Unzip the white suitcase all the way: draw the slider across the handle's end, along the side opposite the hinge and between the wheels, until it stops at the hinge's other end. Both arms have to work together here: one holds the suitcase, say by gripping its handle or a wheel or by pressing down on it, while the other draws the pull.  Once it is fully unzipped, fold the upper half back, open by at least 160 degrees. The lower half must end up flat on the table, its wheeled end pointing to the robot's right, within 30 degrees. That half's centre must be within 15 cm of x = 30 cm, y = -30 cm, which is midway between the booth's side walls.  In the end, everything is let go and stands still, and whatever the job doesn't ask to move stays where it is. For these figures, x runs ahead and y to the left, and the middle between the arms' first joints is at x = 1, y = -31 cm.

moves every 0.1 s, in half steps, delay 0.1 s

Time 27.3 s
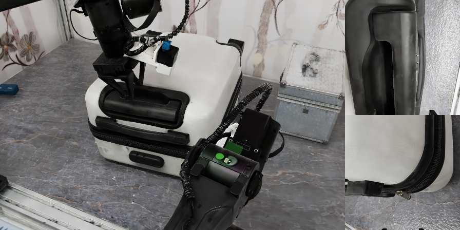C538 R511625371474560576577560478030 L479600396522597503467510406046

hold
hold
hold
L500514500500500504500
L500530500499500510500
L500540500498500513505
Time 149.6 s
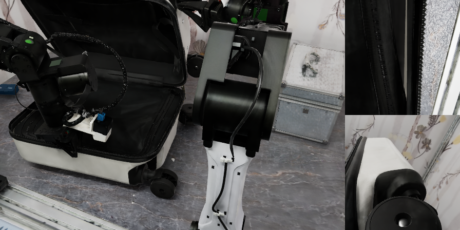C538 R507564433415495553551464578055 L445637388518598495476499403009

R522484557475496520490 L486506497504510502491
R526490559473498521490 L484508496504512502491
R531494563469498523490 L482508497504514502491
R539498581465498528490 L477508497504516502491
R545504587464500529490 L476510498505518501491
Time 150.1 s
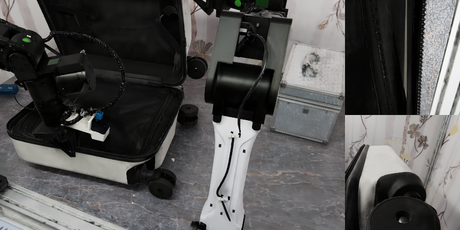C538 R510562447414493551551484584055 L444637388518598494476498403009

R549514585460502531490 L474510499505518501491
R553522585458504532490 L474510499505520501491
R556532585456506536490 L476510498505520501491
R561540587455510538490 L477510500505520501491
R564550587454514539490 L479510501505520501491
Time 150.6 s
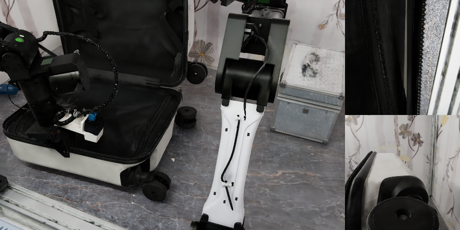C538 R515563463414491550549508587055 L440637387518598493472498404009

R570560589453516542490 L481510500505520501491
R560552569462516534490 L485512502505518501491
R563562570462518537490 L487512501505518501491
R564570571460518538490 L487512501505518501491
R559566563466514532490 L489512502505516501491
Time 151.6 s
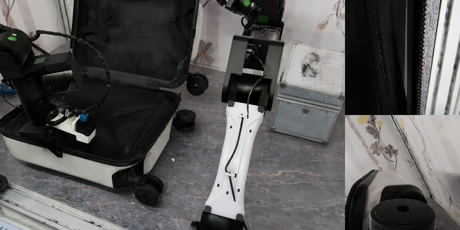C538 R526576485425481564549550572055 L437636387518598491468497405009

R545582552471514534490 L499514505507512500491
R544590553470514536490 L499514505507512500491
R539594554469516537490 L501514506507510500491
R530580543475512532490 L503512505507508500491
R527584542473512533490 L505508504506508499491
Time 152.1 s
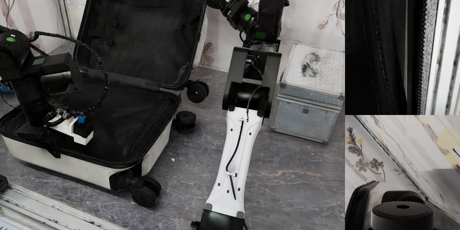C538 R532589495437479574544569557055 L436637387517598491466498406009

R526586540474512534490 L507506503504506500491
R520570533480510528490 L507506503504506500491
R516574530480510528490 L505506504
R511574531481510530490 L505504504
R504554523487508524490 L505504504
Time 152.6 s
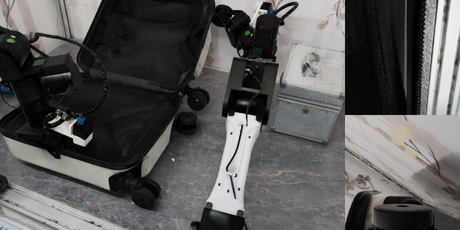C538 R538606502448483584535585539055 L436637387517598491464498407009

R502558520487508524490 L505504504
R501558518485508525490 L505504504
R498542513492506521490 L505504504
R497552514489508521490 L505504504
R497562514487508522490 L505504504
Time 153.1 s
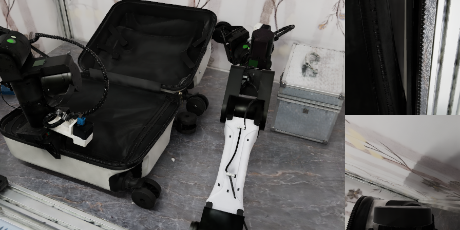C538 R540621506455491589524595522055 L436637387517598491464498407009

R495566510485508521490 L505502504
R495568508485506521490 L503502505
R495546503490504515490 L502502503
R493542500492504514490 L502502503
R492536498496504512490
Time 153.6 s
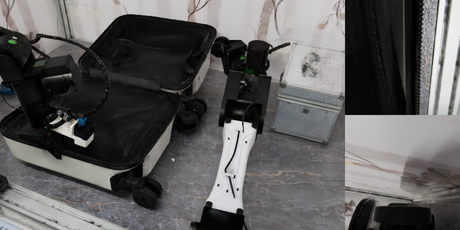C538 R540634508460500592514599506055 L436638387517598492464498407009

R492530498497504511490
R492528498498502508490
R491528496498500508490
R490532495498500508490
R490536495498500508490
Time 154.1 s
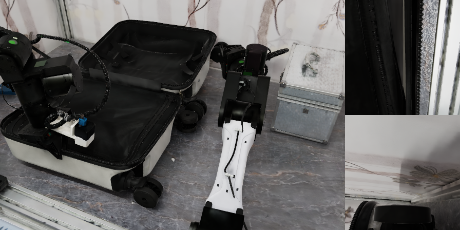C538 R540638508462503592509600500055 L437638387517598492464499407009

R490538495497498507490
R489536493497498507490
R489536493497498507490
R489530493500498507490 L497500502
R489522493501498506490
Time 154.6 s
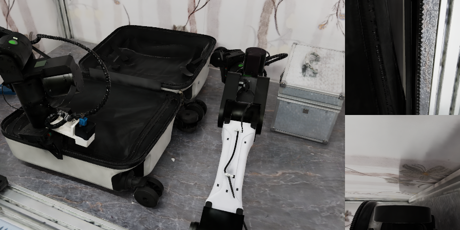C538 R540642508463507593507600495055 L437638387518598492464499407009

R490514495505498504490 L497500502
R488512496505498504490
R488506496507496503490 L497500502
R489506497507496503490 L497500502
R489504497507496500490 L497500502
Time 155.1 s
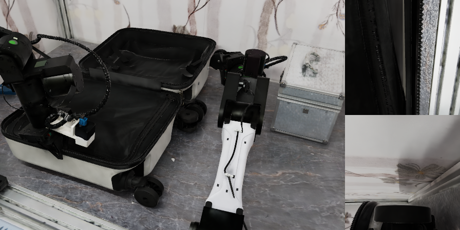C538 R540644507463508593504600493055 L437638387518598492464499407009

R489502497509496499490 L497500502
R491500496506496499490
R491500496 L497500502
R492500498
R493500500
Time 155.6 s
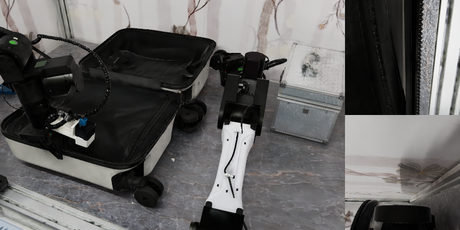C538 R540645507463505593504600496055 L437638387518598492464499407009

R493502500
R493508500493498497490
R496514500487498494490
R496520500483498491490
R496526500477498488490
R495532499469498488490
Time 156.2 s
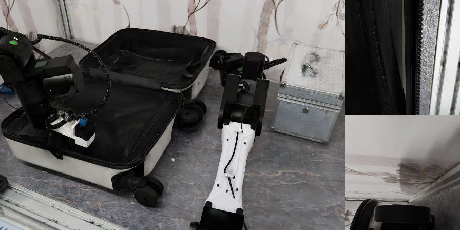C538 R540645507463505593507600497055 L437638387517598493464499407009

R495532499469498491490
R495540496464498491490
R494546494462498490490 L497498499
R500500500500500500490 L496498498
R500500500500500500490 L498498497
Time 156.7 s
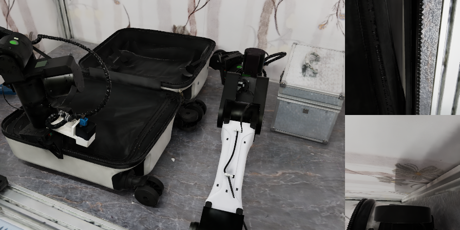C538 R540645508463511592513599493055 L437638388517598493464500407009

L498498497
L498498497
L498498497
R500504500498500501514 L501502497500500500491
R500504500 L501508497
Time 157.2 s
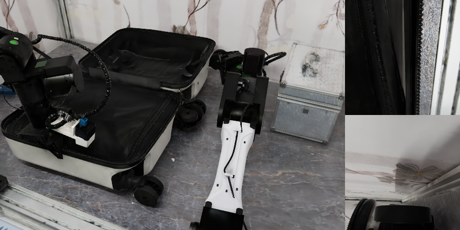C538 R540644508463510592513599494056 L437638388517598493464500407009

R500506500497500499518 L501508497500498500519
R506518499491502501508 L501510497500498500519
R511524498488502503505 L500508496500498500538
R515526498486502504500 L505506492496498498524
R519526481486502504500 L506488499498496497514
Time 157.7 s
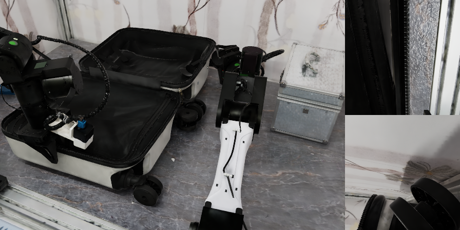C538 R538641508462506592514599500075 L435638387515599494463500407043

R522526466488502503500 L508470505499494494500
R522524452483504503500 L506452506499494494500
R530522445480508502500 L503440505499494494500
R534516440472518500500 L500434504497496495505
R535498437469526495500 L496434505498496497505
